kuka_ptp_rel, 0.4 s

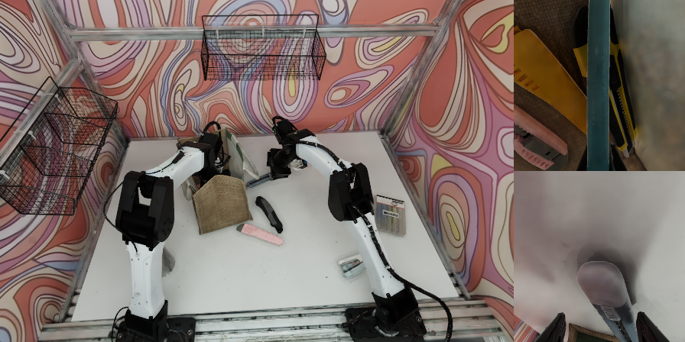R joints 23 150 136 -55 -14 107, 523 -40 30, 21 36 -91, -96 -10 -26, 58. L joints -17 122 95 -55 15 -21, 409 131 60, 7 -28 -96, 4 -96 29, 14. Camera -110 46 827, 62 -3 -78, -5 -100 0

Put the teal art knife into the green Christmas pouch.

R: PTP_REL {A1 -0.11, A2 -0.55, A3 -1.09, A4 0.99, A5 -0.60, A6 0.00}
R: GRIP(40.8)
L: PTP_REL {A1 -0.02, A2 -0.40, A3 -0.43, A4 0.42, A5 -0.14, A6 0.06}
L: GRIP(28.8)
